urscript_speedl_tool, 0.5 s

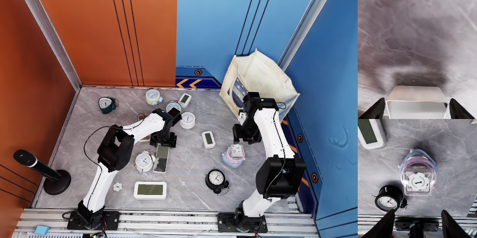R 295 782 429, 0 100 -2, 100 0 0, 58. L -50 942 485, -1 100 -1, 99 1 -10, 78. Camera 964, 2 82 57, 100 -3 0

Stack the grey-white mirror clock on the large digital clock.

speedl(in_tool([0.000, 0.000, 0.000, 0.00, 0.00, 0.00]), a=5) # right
rq_move(95) # right
speedl(in_tool([0.001, 0.001, -0.002, 0.00, 0.01, 0.00]), a=5) # left
rq_move(44) # left
